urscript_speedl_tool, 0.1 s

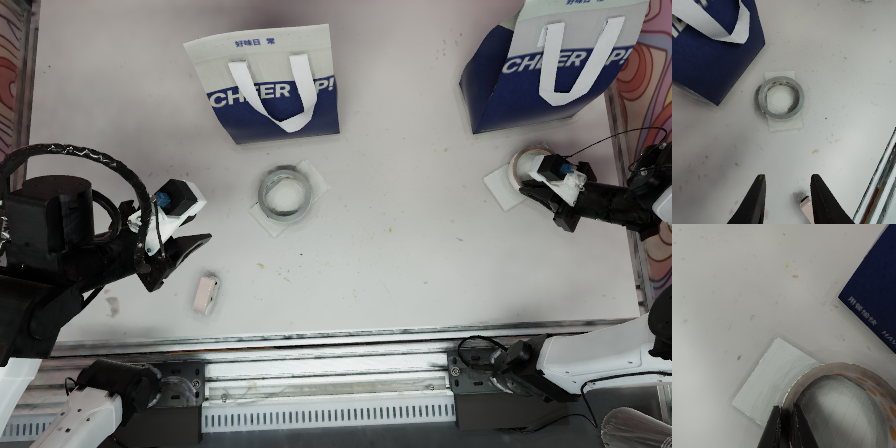R 335 740 191, -63 69 36, 46 -5 89, 10. L -199 585 95, 54 75 39, 60 -2 -80, 35. Camera 773, -1 99 17, 100 1 0

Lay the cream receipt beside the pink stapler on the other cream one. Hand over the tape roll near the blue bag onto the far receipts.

speedl(in_tool([0.001, -0.003, 0.002, 0.00, 0.00, 0.00]), a=5) # right
rq_move(157) # right
speedl(in_tool([-0.002, -0.001, -0.003, 0.00, 0.00, 0.00]), a=5) # left
rq_move(157) # left
